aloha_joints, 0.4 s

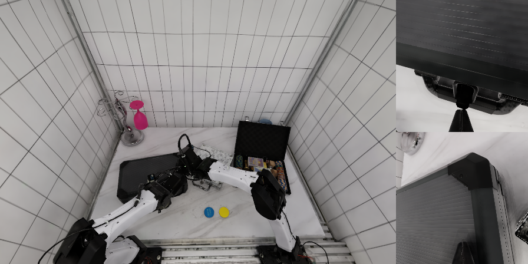R joints 52 124 98 -20 2 55, 364 148 114, 46 51 -73, 7 -84 -54, 0. L joints -37 72 43 -57 -27 -59, 204 249 83, 32 33 -89, 43 -89 -17, 0. Camera -100 76 877, 68 -3 -73, -2 -100 2
[-0.640, 1.251, 0.745, -1.002, -0.470, -1.033, 0.00, 0.906, 2.164, 1.716, -0.353, 0.036, 0.955, 0.00]

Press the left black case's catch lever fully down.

[-0.608, 1.319, 0.649, -0.825, -0.470, -1.000, 0.00, 0.908, 2.195, 1.708, -0.403, 0.039, 0.959, 0.00]
